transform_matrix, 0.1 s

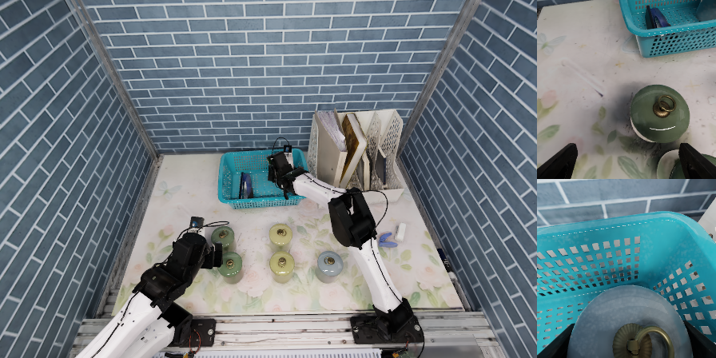R 571 -38 73, 77 -9 -63, -12 -99 0, 90. L 223 243 135, 76 -5 -65, -10 -99 -4, 89. Camera -125 29 883, 63 1 -78, -1 -100 -2
right matrix: 0.626 -0.119 0.770 0.571 -0.072 -0.993 -0.095 -0.038 0.776 0.004 -0.631 0.073; gripper: 0.090
left matrix: 0.642 -0.095 0.761 0.223 -0.093 -0.995 -0.046 0.243 0.761 -0.041 -0.647 0.135; gripper: 0.089

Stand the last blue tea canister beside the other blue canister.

right matrix: 0.626 -0.119 0.771 0.571 -0.071 -0.993 -0.096 -0.038 0.777 0.006 -0.630 0.073
left matrix: 0.629 -0.101 0.771 0.237 -0.062 -0.995 -0.079 0.255 0.775 0.002 -0.632 0.150; gripper: 0.090
